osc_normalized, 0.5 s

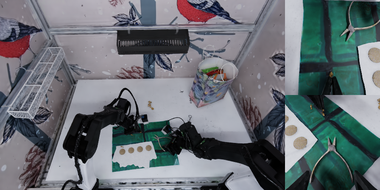R 247 -71 42, 40 58 -71, 81 -58 -1, 74. L 321 86 34, 0 -59 -81, -100 -6 4, 4. Camera -123 64 886, 64 0 -77, -2 -100 -1

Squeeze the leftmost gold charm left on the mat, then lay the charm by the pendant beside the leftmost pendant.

[0.009, 0.003, -0.107, 0.009, -0.004, -0.021, -1.00, 0.017, -0.192, -0.023, -0.048, 0.005, -0.573, 0.99]
